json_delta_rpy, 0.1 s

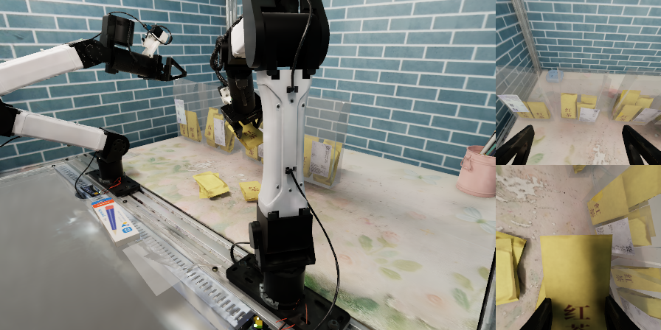R 266 23 159, 44 29 -85, 88 -33 34, 50. L 234 301 292, 96 0 -27, 1 -100 4, 92. Camera -292 -502 377, 67 63 -39, 68 -73 0

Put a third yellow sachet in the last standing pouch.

{"right": {"position": {"x": 3.7, "y": -4.0, "z": 10.2}, "rotation": {"roll": 2.5, "pitch": -2.7, "yaw": -1.5}, "grip": 0.42}}
